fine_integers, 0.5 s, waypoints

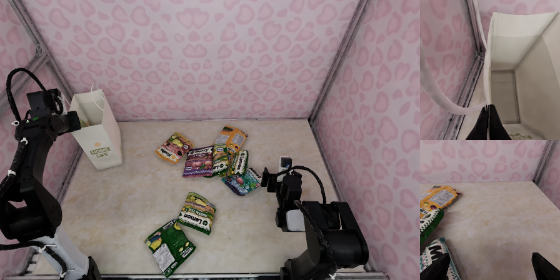R 383 -325 91, 94 -7 -32, -7 -100 1, 93. L 502 455 259, 72 21 -66, 28 -96 0, 3. Camera -116 -66 880, 64 1 -77, -1 -100 -1
38326,-32469,9087,25073,-812,17995,9300,50164,45498,25861,-27295,-3952,-12419,282

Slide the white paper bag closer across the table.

38329,-32468,9094,25072,-811,17998,9300,47557,44993,29256,-27719,-3236,-12122,32
